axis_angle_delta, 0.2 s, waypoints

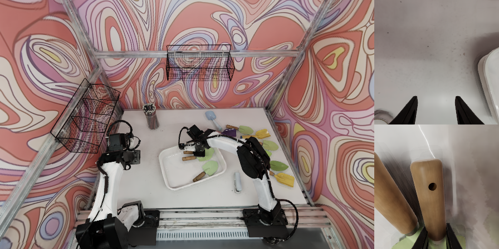R 352 8 30, 20 15 -97, 98 -6 20, 22. L 257 340 163, 48 2 -88, 4 -100 0, 50. Camera -122 64 892, 63 0 -78, -1 -100 -1

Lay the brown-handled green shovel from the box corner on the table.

right position: 0.0 -1.0 7.0; rotation: 0.14 0.11 -0.98 10.2; gripper: 0.0
left position: 0.1 0.0 0.1; rotation: 0.23 -0.07 0.97 0.6; gripper: 5.0
